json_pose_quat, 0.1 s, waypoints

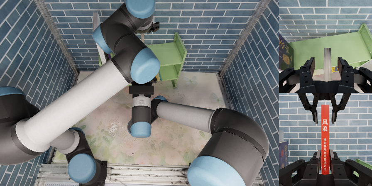R 377 37 476, 98 0 20, 0 -100 0, 13. L 491 38 572, 65 0 -76, 0 -100 0, 42. Camera -113 29 1000, 55 3 -83, 2 -100 -2
{"right": {"position": [0.377, 0.037, 0.476], "rotation": [0.001, -0.634, 0.002, -0.773], "gripper": 0.013}, "left": {"position": [0.491, 0.038, 0.572], "rotation": [0.001, -0.938, -0.001, -0.346], "gripper": 0.042}}

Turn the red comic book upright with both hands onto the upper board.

{"right": {"rotation": [-0.001, -0.633, 0.002, -0.774], "gripper": 0.000}, "left": {"position": [0.488, 0.039, 0.582], "rotation": [0.003, -0.938, -0.001, -0.348]}}
